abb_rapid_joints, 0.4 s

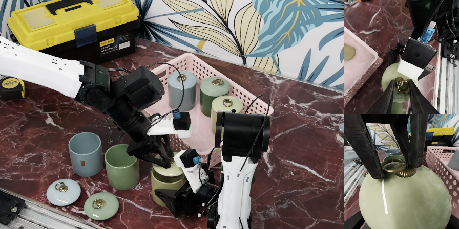R joints 17 107 4 81 -56 -20, 198 -91 53, 22 95 -22, 97 -23 -2, 79. L joints -60 96 69 -28 10 15, 195 -83 131, 13 -58 -80, -97 -23 0, 30. Camera -595 -475 1060, 67 32 -67, 42 -91 -1
T_ROB_R: MoveAbsJ [17.3,107.4,4.2,80.6,-56.5,-19.6], vmax, fine, tool0;
T_ROB_R: g_MoveTo 79.4;
T_ROB_L: MoveAbsJ [-59.8,95.8,69.3,-27.7,10.0,14.5], vmax, fine, tool0;
T_ROB_L: g_MoveTo 30.0;

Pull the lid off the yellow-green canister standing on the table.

T_ROB_R: MoveAbsJ [16.3,108.1,3.8,81.9,-57.6,-19.6], vmax, fine, tool0;
T_ROB_R: g_MoveTo 89.4;
T_ROB_L: MoveAbsJ [-62.9,92.3,66.4,-28.2,8.1,12.0], vmax, fine, tool0;
T_ROB_L: g_MoveTo 11.7;
